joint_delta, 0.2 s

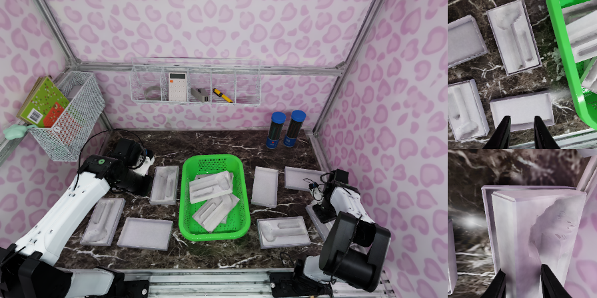R joints -29 81 45 -45 11 -44, 209 -454 67, 5 -27 -96, 24 -93 27, 34. L joints -17 79 76 -68 0 1, 284 216 207, 31 -9 -95, -30 -95 -1, 26. Camera -109 -32 876, 64 -4 -77, -5 -100 1

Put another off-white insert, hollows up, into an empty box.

R500502492514498499466 L500500500500500500501
